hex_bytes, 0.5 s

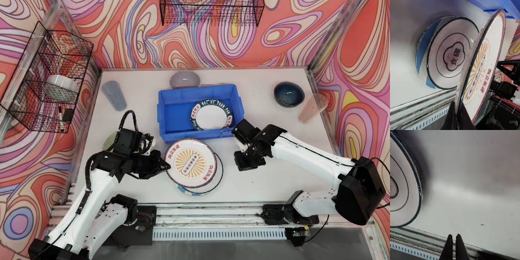R 171 809 277, -16 99 -4, 97 16 20, 3. L -109 752 259, 65 74 16, 71 -67 21, 5. Camera 896, -1 88 48, 100 1 0

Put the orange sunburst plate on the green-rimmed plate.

7FD8078037F47FB801F9080280B7FF7E9803808FFF
